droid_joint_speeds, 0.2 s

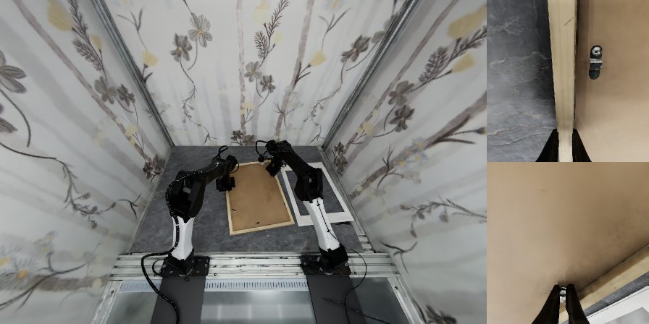R joints 19 152 144 -82 0 -30, 475 -136 28, -2 0 -100, 76 -65 -2, 8. L joints -23 121 88 -58 2 -33, 361 148 27, -2 -1 -100, 15 -99 0, 14. Camera -55 61 802, 63 -1 -77, -1 -100 1

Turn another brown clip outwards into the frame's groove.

[0.00, -0.01, -0.02, 0.00, 0.00, 0.00, 1.00, 0.00, 0.00, 0.00, 0.00, 0.00, 0.00, 1.00]
